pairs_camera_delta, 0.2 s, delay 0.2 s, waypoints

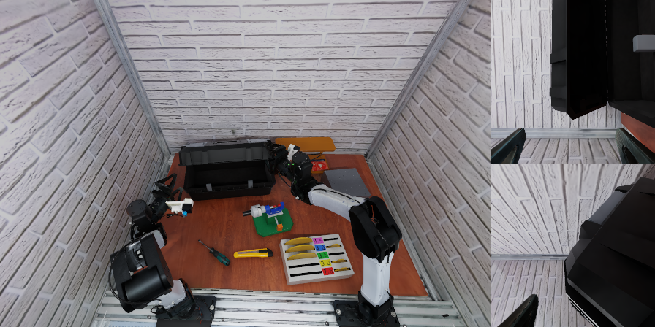R 89 -51 875, -60 -59 55, 4 66 75, 73. L -270 80 820, 40 -71 58, 0 64 77, 88. Camera 894, -2 -65 -76

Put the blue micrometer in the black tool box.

R: position x=+1 y=-47 z=-12 rotation rx=+10.7 ry=+2.6 rz=+6.6 grip=-33 | L: position x=+2 y=+11 z=+6 rotation rx=-2.3 ry=+1.2 rz=-0.9 grip=+1
